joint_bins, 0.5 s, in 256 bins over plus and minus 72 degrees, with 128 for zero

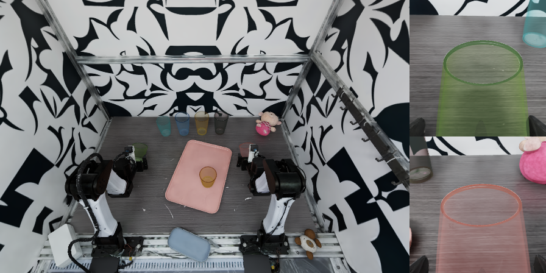R joints 2 111 26 64 0 0, 424 -297 40, 93 2 -35, 2 -100 0, 89. L joints 0 112 26 66 0 0, 423 310 35, 94 1 -35, 1 -100 0, 89. Camera -121 -47 902, 62 -1 -79, -1 -100 1

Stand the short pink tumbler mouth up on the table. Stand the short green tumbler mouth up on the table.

128 114 169 49 128 128 255 128 113 171 49 129 129 255
